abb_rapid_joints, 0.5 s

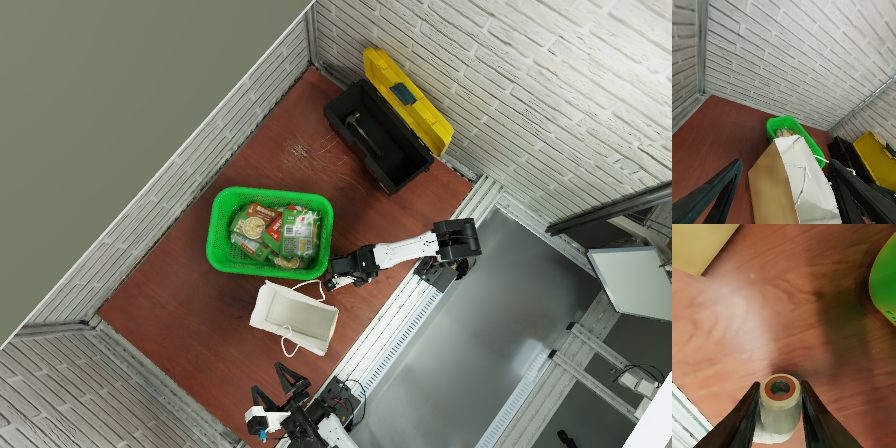R joints 49 90 52 -43 -3 -21, 185 -83 39, 6 15 -99, 93 -36 0, 39. L joints -5 29 66 -48 9 -27, 185 258 393, 95 -23 -21, -11 -87 47, 88. Camera 171 26 1443, 11 -14 -98, -78 -62 0
T_ROB_R: MoveAbsJ [49.1,90.3,52.1,-43.5,-2.6,-20.9], vmax, fine, tool0;
T_ROB_R: g_MoveTo 38.7;
T_ROB_L: MoveAbsJ [-4.9,29.1,65.6,-48.2,8.6,-27.5], vmax, fine, tool0;
T_ROB_L: g_MoveTo 88.4;

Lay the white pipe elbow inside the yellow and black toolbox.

T_ROB_R: MoveAbsJ [37.2,86.9,58.1,-53.3,-2.1,-22.6], vmax, fine, tool0;
T_ROB_R: g_MoveTo 0.0;
